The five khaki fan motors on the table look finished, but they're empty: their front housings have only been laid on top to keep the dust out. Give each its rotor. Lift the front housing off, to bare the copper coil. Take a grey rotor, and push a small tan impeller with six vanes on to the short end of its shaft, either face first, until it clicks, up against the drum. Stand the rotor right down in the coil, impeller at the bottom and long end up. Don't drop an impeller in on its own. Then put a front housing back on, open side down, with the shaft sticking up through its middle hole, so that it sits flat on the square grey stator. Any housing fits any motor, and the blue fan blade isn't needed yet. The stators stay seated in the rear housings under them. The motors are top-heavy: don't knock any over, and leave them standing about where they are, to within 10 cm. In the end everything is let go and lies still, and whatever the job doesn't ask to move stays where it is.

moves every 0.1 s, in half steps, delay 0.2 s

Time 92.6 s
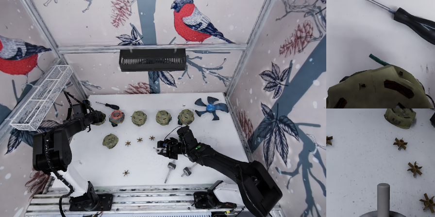C551 R491689334417552520508475596043 L386698397493570571598491519081

hold
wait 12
L501502498500500500514
L501502498500500500512
L501502498500500500509
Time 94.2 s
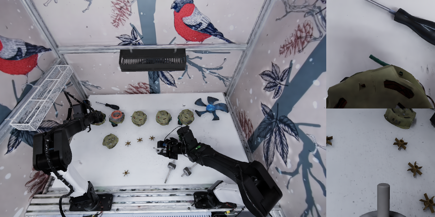C551 R491689334417552520508475596043 L386698397492570571598492519082

L497496500
L494486501
L494480501
L491464498
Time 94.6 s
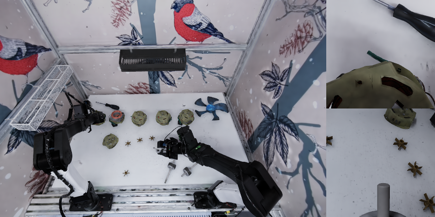C551 R491689334417552520508475596043 L387700397493571570598491519091

L491450495
L492426484
L494398475
L495380455507500501500
L499376440506500502500
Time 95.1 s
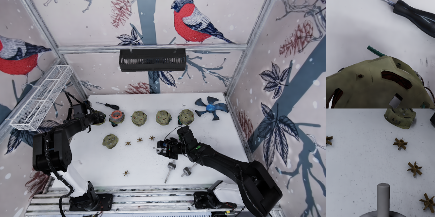C551 R491689334417552520508475596043 L387698395493572569598491519091

L513396429500504503500
L527420424495510503500
L547456430485520506500
L562482434478526508500
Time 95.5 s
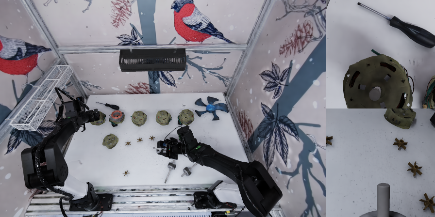C551 R491689334417552520508475596043 L388681388492569572598491519091

L578508447473534512500
L582518455472536513500
L560510466479530514500
L556508471479528514500
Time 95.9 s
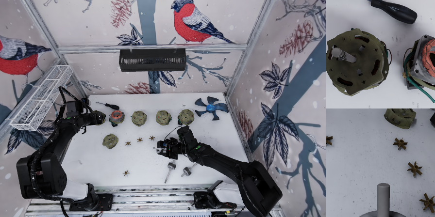C551 R491689334417552520508475596043 L398680380499576565600495508091

L558510475479530517500
L549510480480526515500
L554518477478528515460
L557522473476530517460
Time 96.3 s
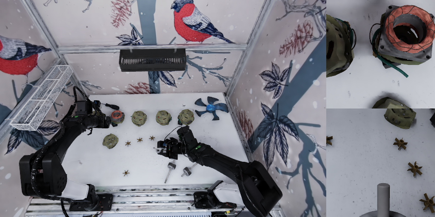C551 R491689334417552520508475596043 L410684376505583556600499492091

L546514478480526515475
L553516475479528514495
L555518475478530515500
L546514478480526515500
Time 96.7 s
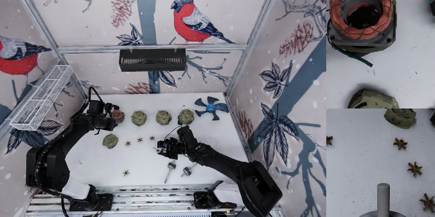C551 R491689334417552520508475596043 L421689374508589545597503477050

L554518474478528515500
L555518472478530515500
L546514478479526514500
L551516474478528515500
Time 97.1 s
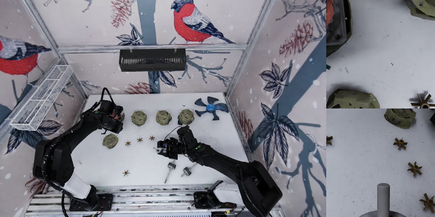C551 R491689334417552520508475596043 L431694371509593535593505463049

L554518471475530516500
L543514475479526514500
L546516470476528514500
L542516469478528515500
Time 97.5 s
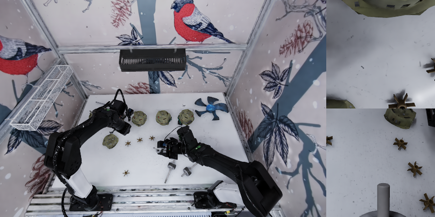C551 R491689334417552520508475596043 L442698369509597524586505449049

L542514472479528514500
L524506476483520512500
L517502475484516510500
L512500479485514509500
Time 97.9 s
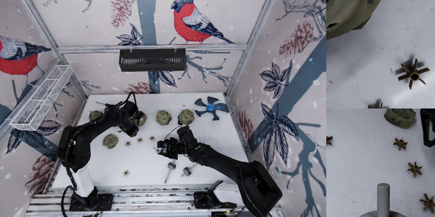C551 R491689334417552520508475596043 L451702367507599514578504438049

L512500481485514509500
L512502481485514509500
L510500480488514509500
L504496482489512507500
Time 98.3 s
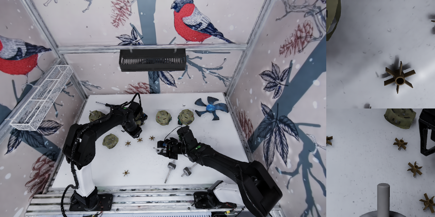C551 R491689334417552520508475596043 L455704366505599509574503433049

L501496483489510507500
L504496485489510507500
L505498484489510507500
L504496482489510507500
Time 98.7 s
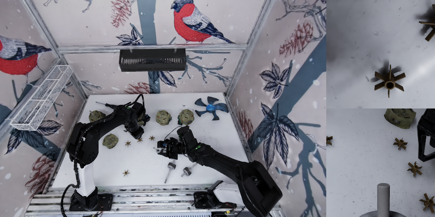C551 R491689334417552520508475596043 L457705365503600506571502430049

L498494483491508505500
L493490487493506505500
L491490488493504505500
L491490488493504505500
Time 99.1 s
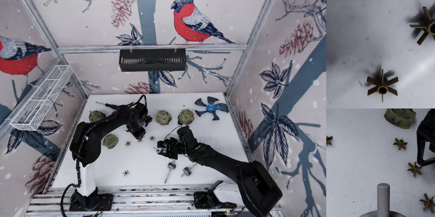C551 R491689334417552520508475596043 L459706364502600504569501428049

L491490488493504505500
L493492489495504503500
L492496491495502503500
L495500493
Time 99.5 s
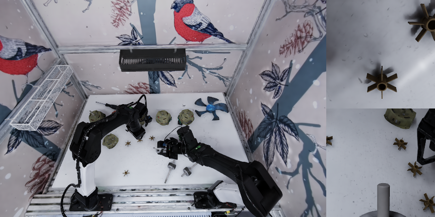C551 R491689334417552520508475596043 L459705364502600503569501427049

hold
hold
hold
hold
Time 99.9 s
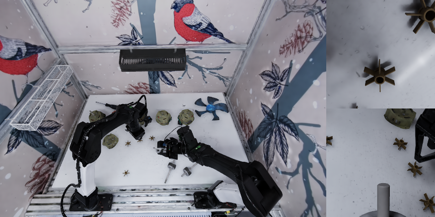C551 R491689334417552520508475596043 L458705363500600501568500427049

hold
L499514502
L497528500
L494544501501498498500
L492554497
L494552498
L499542502503498500500
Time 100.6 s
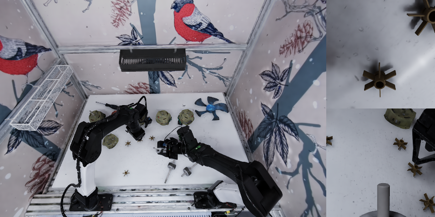C551 R491689334417552520508475596043 L458708362500600501568500427049

L499534504
L498530503
L497528500
L496528499
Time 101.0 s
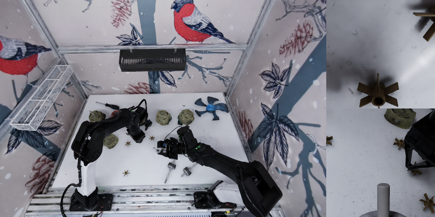C551 R491689334417552520508475596043 L458714362500600501568500426049

L496528499
L497528498
L497524498
L495518496
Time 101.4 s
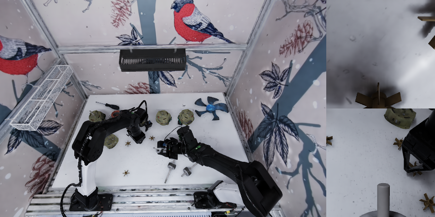C551 R491689334417552520508475596043 L458716362501600501568501426049

L495512496
L495510496
L495510496
L495510496
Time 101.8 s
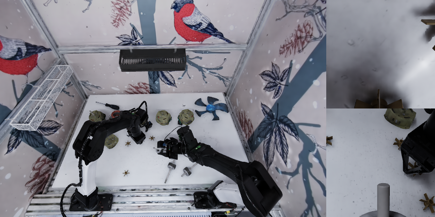C551 R491689334417552520508475596043 L458718362501600502568501426049

L495508496
L497504498
hold
hold
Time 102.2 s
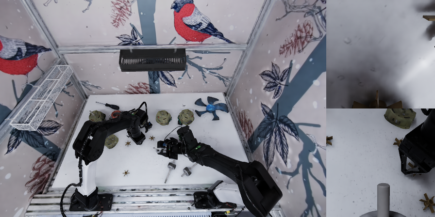C551 R491689334417552520508475596043 L457719362500600501568501426049

hold
hold
hold
L499500502500498500476
L499500502500498500476
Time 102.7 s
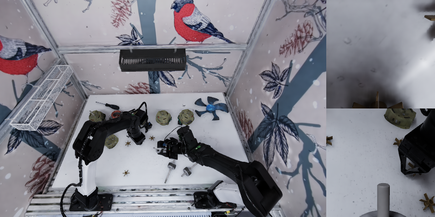C551 R491689334417552520508475596043 L457719362501600501568501427049

L500500500500498500487
L500500500500498500493
L500500500500500500493
L500500500500500500493
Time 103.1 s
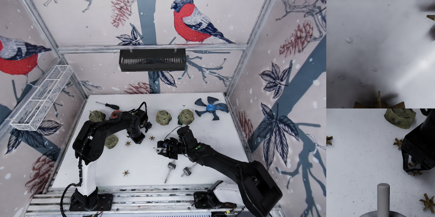C551 R491689334417552520508475596043 L457719362501600501569501427032

L500492500
L500486500
L501468498
L502452497
L507432491501502493490
L513414487505502484490
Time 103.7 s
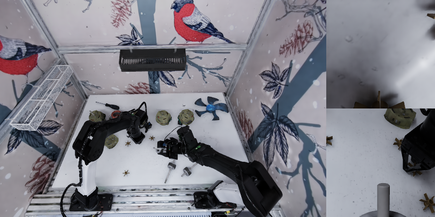C551 R491689334417552520508475596043 L457719361500600500569500427032

L521402471506500469490
L529398457507500459490
L531408441503498451490
L540418437502498446490
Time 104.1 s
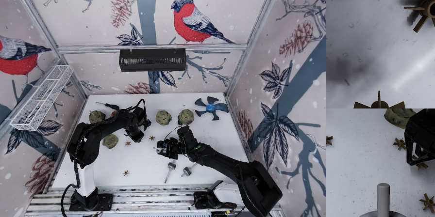C551 R491689334417552520508475596043 L458709359506600503569498428032

L536440457502500456490
L541436461504500452490
L545430462507498449490
L537440466506500457490
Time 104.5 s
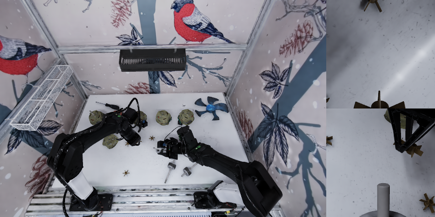C551 R491689334417552520508475596043 L460699349526597503568484429032

L543428462509500453490
L548424462508500448490
L540438463506502457490
L545426459507502452490
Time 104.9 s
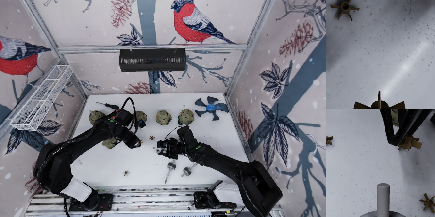C551 R491689334417552520508475596043 L463693343543590505566473430032

L548424459508502451490
L541432461508502455490
L546434465508504455490
L548440472508504458490
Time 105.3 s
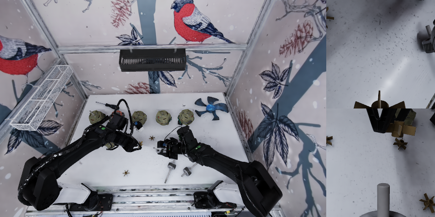C551 R491689334417552520508475596043 L465686336558581508562462432032

L546446470508504461490
L538452481509504469490
L539458490508504473490
L541464494509504476490
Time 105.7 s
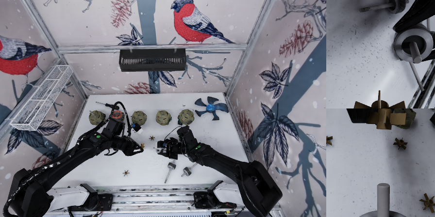C551 R491689334417552520508475596043 L469682331569571510557454432032

L540472491509506479490
L537472491509506479490
L534470496509506482490
L533472500511506483490
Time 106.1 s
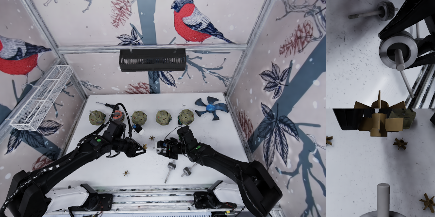C551 R491689334417552520508475596043 L473681330573567510555450433032

L532476502511506486490
L527480501510506487490
L520482500507506491490
L517482501507506491490
